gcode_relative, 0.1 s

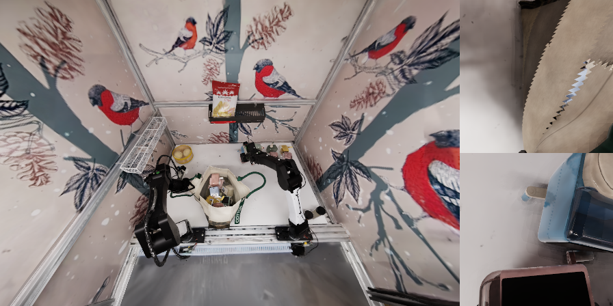R 535 -73 66, 64 20 -74, 29 -96 -1, 63. L 221 281 174, 26 -53 -81, -5 -84 54, 10. Camera -120 59 884, 65 -1 -76, -2 -100 0

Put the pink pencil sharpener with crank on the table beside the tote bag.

T1 G91 G1 X0.0 Y0.3 Z-0.5 A-0.1 B0.1 C-0.1 S23.3
T2 G91 G1 X0.0 Y0.0 Z0.0 A0.0 B0.0 C0.0 S5.0
